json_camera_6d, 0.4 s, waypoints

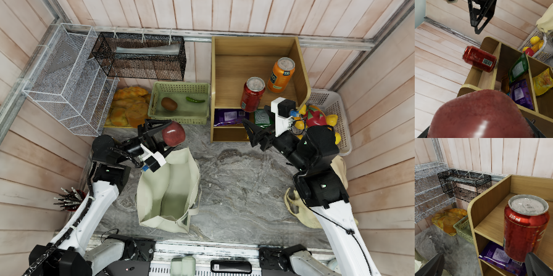R 141 -62 582, -57 -67 48, 82 -47 31, 81. L -108 -15 633, 93 -36 7, 22 71 67, 78. Camera 930, 0 -42 -91
{"right": {"position": [0.141, -0.062, 0.582], "rotation": [-0.017, -0.567, -0.823, 0.825, -0.474, 0.309], "gripper": 0.081}, "left": {"position": [-0.108, -0.015, 0.633], "rotation": [0.289, 0.608, -0.740, 0.220, 0.710, 0.669], "gripper": 0.078}}

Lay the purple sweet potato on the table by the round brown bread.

{"right": {"position": [0.169, -0.095, 0.579], "rotation": [-0.108, -0.719, -0.686, 0.953, -0.271, 0.135], "gripper": 0.088}, "left": {"position": [-0.208, -0.013, 0.645], "rotation": [0.477, 0.224, -0.850, 0.477, 0.746, 0.465], "gripper": 0.074}}
